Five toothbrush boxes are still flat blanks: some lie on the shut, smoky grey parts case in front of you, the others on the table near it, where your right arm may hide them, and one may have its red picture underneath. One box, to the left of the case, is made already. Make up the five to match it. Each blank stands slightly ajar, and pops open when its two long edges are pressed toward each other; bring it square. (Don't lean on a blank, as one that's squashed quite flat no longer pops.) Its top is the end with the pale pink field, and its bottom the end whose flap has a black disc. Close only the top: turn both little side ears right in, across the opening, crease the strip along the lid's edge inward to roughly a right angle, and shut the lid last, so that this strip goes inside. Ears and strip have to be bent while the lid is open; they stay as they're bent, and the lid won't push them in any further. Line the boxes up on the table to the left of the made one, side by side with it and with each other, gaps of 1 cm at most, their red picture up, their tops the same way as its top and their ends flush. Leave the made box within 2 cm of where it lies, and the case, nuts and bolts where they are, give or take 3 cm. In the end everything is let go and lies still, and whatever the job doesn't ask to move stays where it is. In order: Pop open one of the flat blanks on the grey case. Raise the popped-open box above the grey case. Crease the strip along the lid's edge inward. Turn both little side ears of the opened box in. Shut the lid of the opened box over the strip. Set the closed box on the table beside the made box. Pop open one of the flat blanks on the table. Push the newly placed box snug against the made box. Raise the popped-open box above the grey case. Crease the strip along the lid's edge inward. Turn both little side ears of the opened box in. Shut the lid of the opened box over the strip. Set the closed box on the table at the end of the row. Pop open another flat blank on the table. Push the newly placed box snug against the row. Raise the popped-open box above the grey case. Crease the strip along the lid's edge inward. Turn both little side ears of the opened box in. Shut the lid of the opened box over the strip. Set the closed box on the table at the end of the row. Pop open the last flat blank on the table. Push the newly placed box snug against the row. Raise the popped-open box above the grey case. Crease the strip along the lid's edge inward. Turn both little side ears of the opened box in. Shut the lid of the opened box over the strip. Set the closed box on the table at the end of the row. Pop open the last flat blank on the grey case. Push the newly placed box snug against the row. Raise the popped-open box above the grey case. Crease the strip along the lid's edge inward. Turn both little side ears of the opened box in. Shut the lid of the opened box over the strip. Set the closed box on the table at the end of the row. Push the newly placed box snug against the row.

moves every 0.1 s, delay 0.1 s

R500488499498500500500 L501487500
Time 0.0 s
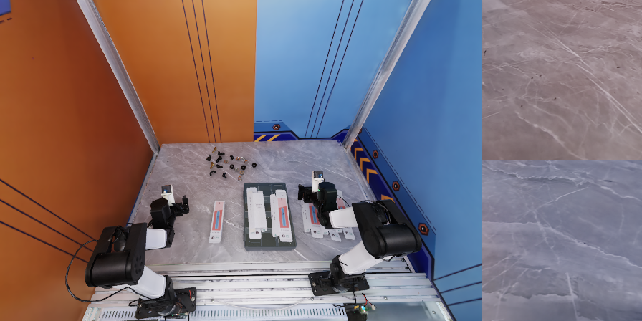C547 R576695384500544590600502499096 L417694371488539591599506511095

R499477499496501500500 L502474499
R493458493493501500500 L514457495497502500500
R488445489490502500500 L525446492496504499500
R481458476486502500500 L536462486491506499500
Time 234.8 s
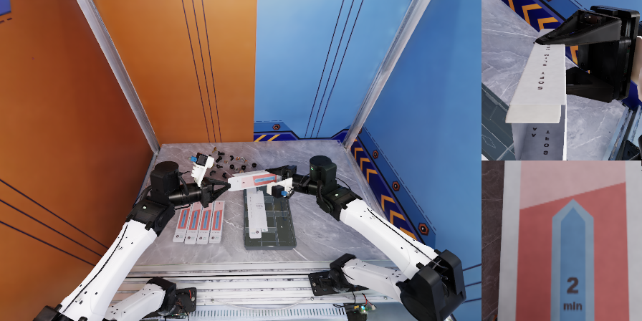C547 R517640357415525546505416555048 L487629340590524537544451425001

R488505509501486508490 L509496493501517491500
R485503508502483510490 L511495490501521488500
R487499502503485509490 L509494489502519490500
R487495499503486509490 L510492488503518490500
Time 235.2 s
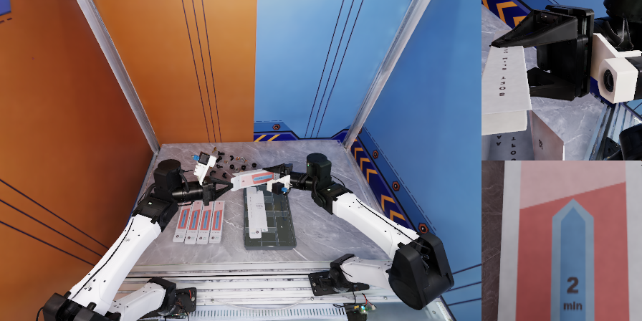C547 R515644362410521538504418557048 L490630341595518526532446422001

R488492497504487509490 L509490488504517490500
R488494498503487509490 L508492490503516491500
R490496498502489507490 L507495493502513493500
R491496498502489507490 L506495494502512493500
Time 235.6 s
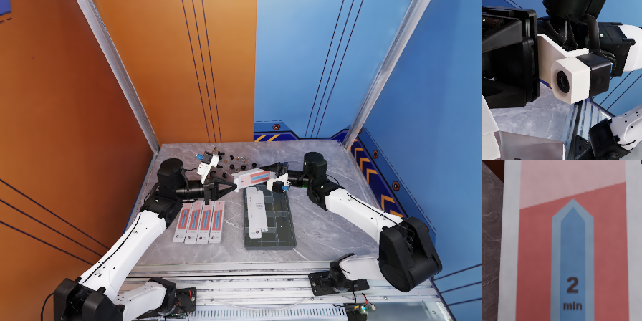C547 R512644364405514528505417555048 L493629339599510513516444418001

R490496498502489506490 L506495494502512493500
R490497500501490507490 L507496496502512493500
R492496499501492505490 L505496496502509494500
R493494497502495504490 L502495496503506496500
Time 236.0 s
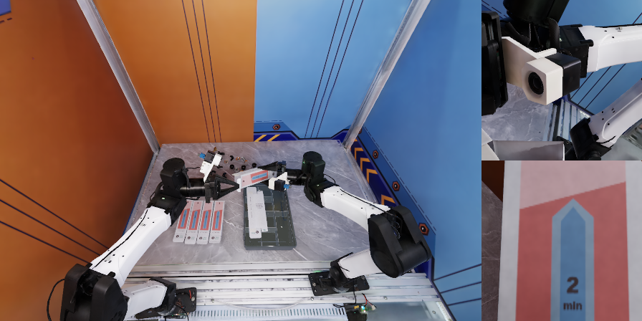C547 R511645365402508521505417556048 L495629339600504503505443418001

R494493496502497502490 L500495496503504498500
R495493497501497501490 L500496497503502499500
R496496497 L500498498
R496496497 L500498499
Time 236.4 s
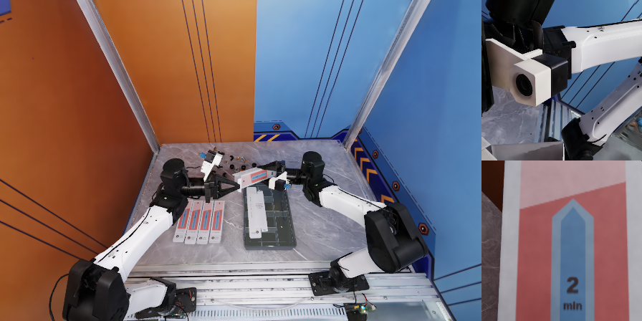C547 R510644365402506519505417555048 L495628338600501500501444417001

R496496498 L500498499
R496497498
R497498498
R497499498
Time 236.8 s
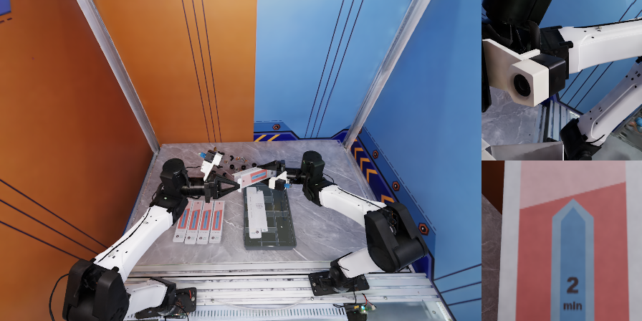C547 R510644365402506518505416554048 L495628338600501499500444417001

R498499498
R498499498
R498500499
hold
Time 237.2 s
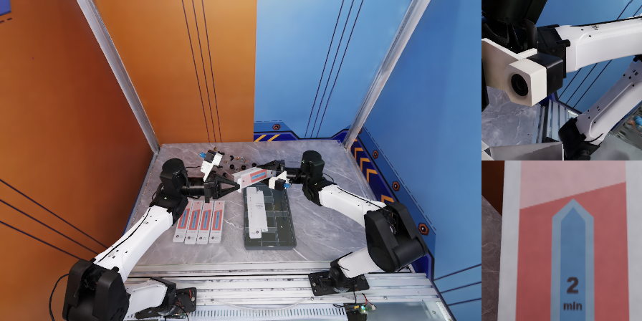C547 R510643364402505517505416554048 L495628338600501498499445417001

hold
R500500499499501500490 L485501501500499500540
L470501501500499500540
R502499501 L470501500499499501540
R511496500502508497490 L471503499498496503540
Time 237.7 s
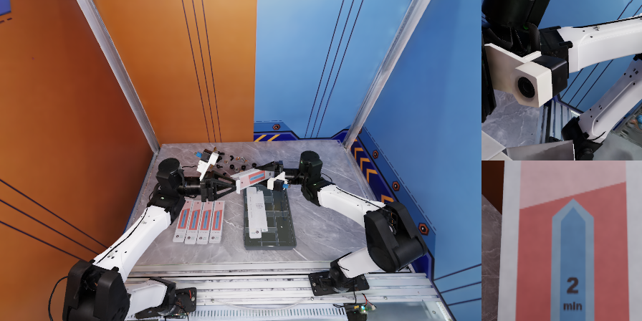C547 R508644363401506515503417556048 L491627339600500500500447415042

R517494497502514493490 L475503495498494506534
R521491492502519489490 L478503497497490508515
R524494491502522487490 L481502501497487509500
R523503492500524484490 L486507502495485509500
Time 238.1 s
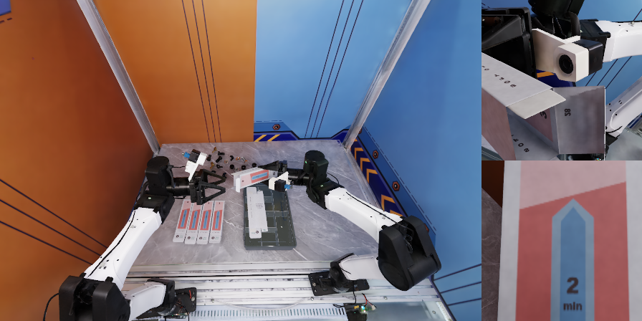C547 R511639360404510525505417555048 L483627340600504507508449414079

R522509494498525483490 L486511506494483510500
R517512500498519486490 L489510506472484503500
R514510505499514490490 L491505504452485496500
R511509509501509493490 L494502502434486489500
